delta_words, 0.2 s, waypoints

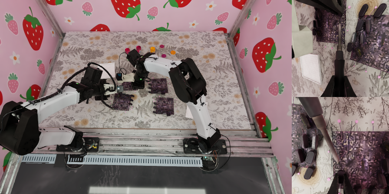R -78 815 490, -33 94 -1, -1 1 100, 9. L -208 765 448, 27 82 50, 5 51 -86, 15. Camera 832, -2 89 46, 100 2 0

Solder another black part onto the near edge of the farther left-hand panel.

R right 1 down 2 tipaway 0 close 9 L right 0 tipaway 0 close 15
